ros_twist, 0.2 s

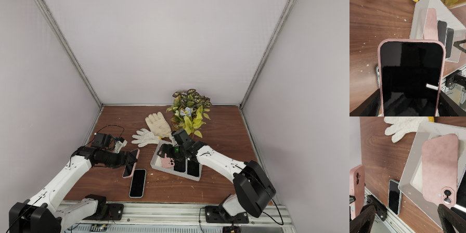R 253 -4 134, 19 66 -73, 13 -75 -65, 88. L 208 180 140, 19 -58 -79, -5 -81 59, 74. Camera -111 -77 880, 65 3 -76, 2 -100 -2

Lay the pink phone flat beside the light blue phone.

right_twist: {linear: {x: 0.055, y: 0.014, z: -0.039}, angular: {x: -0.50, y: -0.02, z: 0.09}}
right_gripper: {position: 0.088}
left_twist: {linear: {x: -0.048, y: 0.069, z: -0.092}, angular: {x: 0.46, y: -0.03, z: 0.02}}
left_gripper: {position: 0.034}
